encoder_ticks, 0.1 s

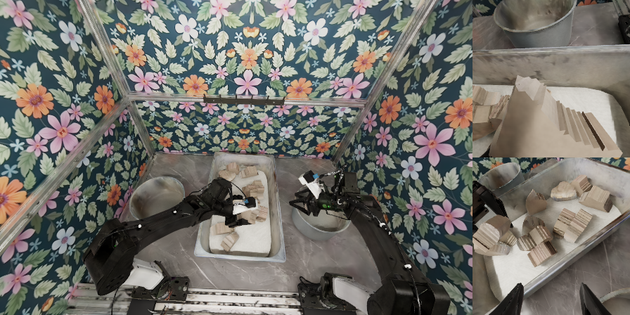R joints -3 67 56 -46 -51 -35, 274 -190 233, 37 76 -54, 80 -55 -23, 53. L joints -40 80 51 -13 31 35, 230 -8 177, 13 -80 -59, -99 -6 -14, 63. Camera -118 34 865, 69 2 -72, 4 -100 1
2011,2807,2687,1526,1464,1652,53,1593,2964,2630,1903,2401,2444,63

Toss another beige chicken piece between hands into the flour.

1932,2833,2672,1426,1382,1407,54,1548,3003,2630,1847,2416,2412,62
